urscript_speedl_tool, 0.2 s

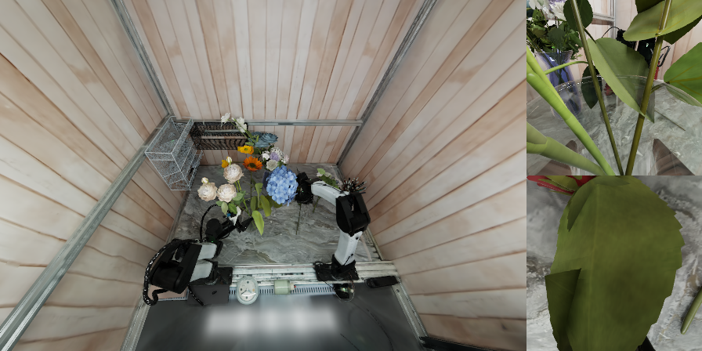R 247 850 495, 3 98 17, 98 1 -21, 23. L -73 731 359, 81 0 59, 59 0 -81, 67. Camera 897, 0 77 64, 100 -1 0

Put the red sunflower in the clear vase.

speedl(in_tool([-0.001, -0.002, 0.034, 0.00, 0.00, 0.00]), a=5) # right
rq_move(190) # right
speedl(in_tool([0.000, 0.000, 0.000, 0.00, 0.00, 0.00]), a=5) # left
rq_move(183) # left
